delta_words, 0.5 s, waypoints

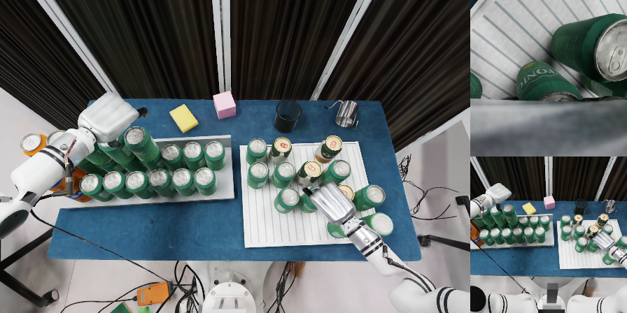R 251 757 168, -19 96 19, -69 -27 67, 64, tips -27 84 132, -36 136 143, -42 84 99, -60 84 95, -65 80 62. L -261 557 299, 8 99 11, 63 -14 77, 84, tips 19 77 138, 31 148 143, 34 83 89, 46 79 72, 62 74 65. Camera 861, 0 93 38, 100 0 0

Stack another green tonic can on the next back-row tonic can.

R up 9 near 1 tipaway 0 close 47r500500500 L left 3 down 1 near 4 tipaway 0 open 7
